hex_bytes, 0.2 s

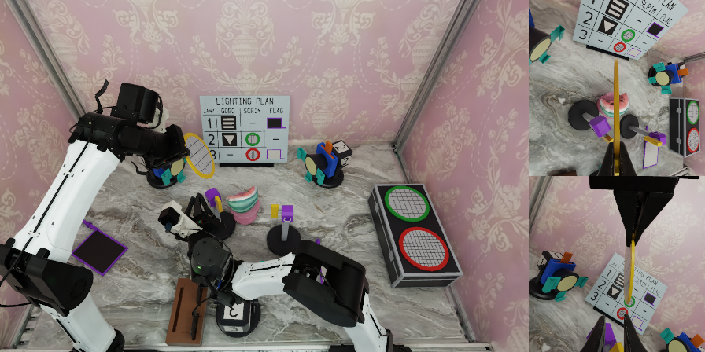R -158 633 440, -20 -13 97, 84 -53 10, 16. L -187 559 529, 38 76 52, 86 -50 9, 4. Camera 879, 1 77 63, 100 -1 0

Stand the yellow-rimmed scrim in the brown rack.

7C08ED72B7E27967D1D2D7FF80080A8088027FEFFF
